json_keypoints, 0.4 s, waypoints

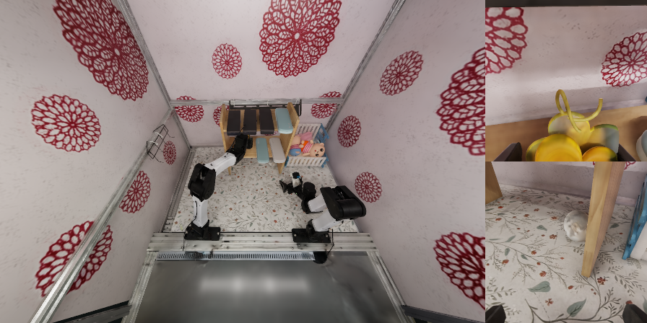R 322 -214 86, 86 43 -27, 45 -89 -1, 91. L 545 66 256, 95 -13 -28, -13 -99 1, 64. Camera -161 52 878, 63 3 -78, 2 -100 -2
{"right": {"points": [218.7, -265.8, 119.3, 296.8, -164.0, 86.7, 346.7, -263.6, 85.9]}, "left": {"points": [431.1, 82.3, 289.5, 539.7, 25.0, 256.8, 551.0, 108.0, 255.9]}}

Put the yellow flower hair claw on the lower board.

{"right": {"points": [218.6, -265.8, 119.0, 296.7, -164.1, 86.6, 346.6, -263.6, 85.8]}, "left": {"points": [441.4, 82.4, 280.1, 549.0, 27.4, 243.5, 560.2, 104.9, 243.7]}}
